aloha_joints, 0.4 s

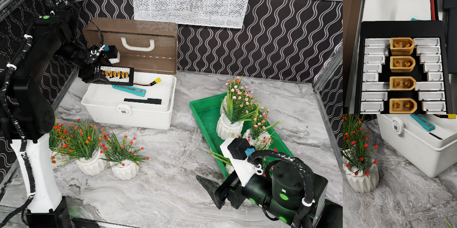R joints 54 33 35 -24 1 0, 160 -92 242, 56 74 -37, 80 -60 0, 100. L joints 8 123 125 -76 34 90, 472 281 205, 31 -51 -80, -95 -15 -27, 66. Camera -75 -21 720, 61 9 -79, 14 -99 0
[0.144, 2.146, 2.179, -1.332, 0.590, 1.569, 0.66, 0.950, 0.573, 0.619, -0.423, 0.021, 0.005, 1.00]

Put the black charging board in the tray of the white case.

[0.138, 2.152, 2.061, -1.258, 0.612, 1.605, 0.25, 0.950, 0.573, 0.619, -0.423, 0.021, 0.005, 1.00]
